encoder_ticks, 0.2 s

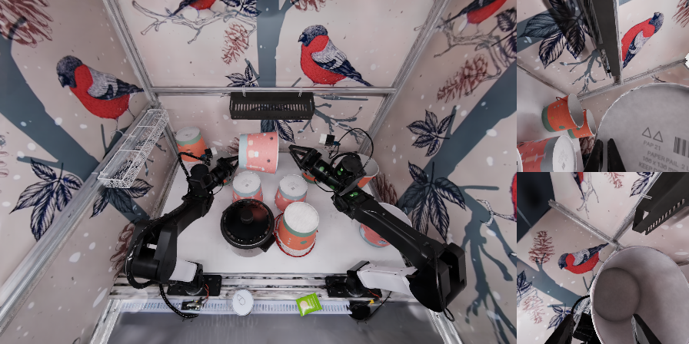R joints 29 70 57 23 -20 62, 330 -58 407, 64 75 17, 49 -22 -85, 49. L joints -10 80 43 44 33 -77, 398 142 301, 74 -67 10, -28 -16 95, 3. Camera -152 55 849, 66 1 -75, 1 -100 0
2378,2840,2691,2309,1817,2757,49,1940,2962,2535,2553,2424,1174,3

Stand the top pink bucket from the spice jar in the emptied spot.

2381,2846,2693,2326,1816,2767,50,1934,2978,2520,2599,2415,1147,0
